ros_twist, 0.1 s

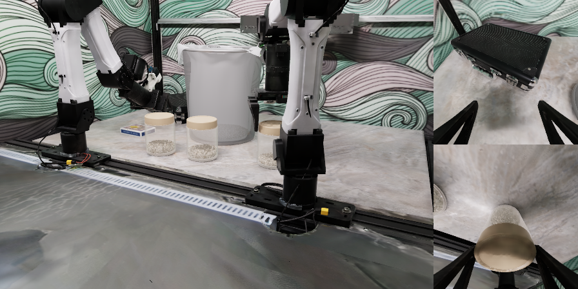R 208 -180 103, -2 -2 -100, 52 -86 0, 88. L 390 320 71, 86 3 -51, 4 -100 2, 94. Camera -626 -463 324, 84 45 -30, 47 -88 0

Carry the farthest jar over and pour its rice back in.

right_twist: {linear: {x: -0.014, y: -0.001, z: 0.072}, angular: {x: 0.00, y: 0.07, z: -0.14}}
right_gripper: {position: 0.047}
left_twist: {linear: {x: 0.037, y: 0.031, z: 0.072}, angular: {x: 0.13, y: -0.24, z: 0.05}}
left_gripper: {position: 0.094}
